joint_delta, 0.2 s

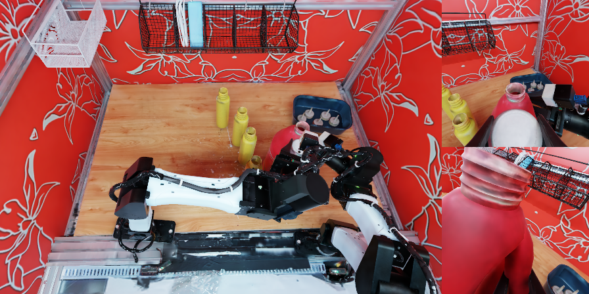R joints -9 54 16 36 -55 -23, 284 -212 218, 70 71 -4, 68 -65 34, 15. L joints -87 102 91 -11 -69 -20, 171 -139 341, 95 -30 -13, -30 -95 -2, 46. Camera -165 44 871, 51 3 -86, 8 -100 1

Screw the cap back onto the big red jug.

R504518481551508499485 L500500500500500500494
